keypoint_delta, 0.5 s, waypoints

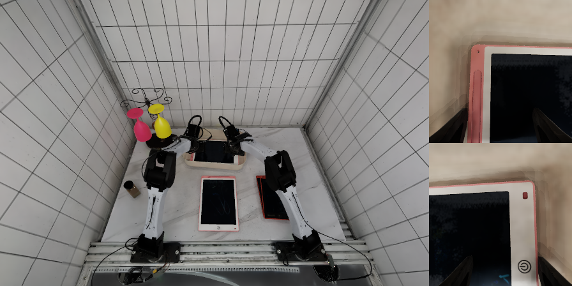R 103 859 641, -2 90 44, 99 7 -10, 71. L -111 862 665, 10 86 51, 99 -9 -6, 71. Camera 892, -1 77 63, 100 1 0

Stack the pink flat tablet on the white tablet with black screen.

R494446500477484503466503511 L514441492523489489535505502
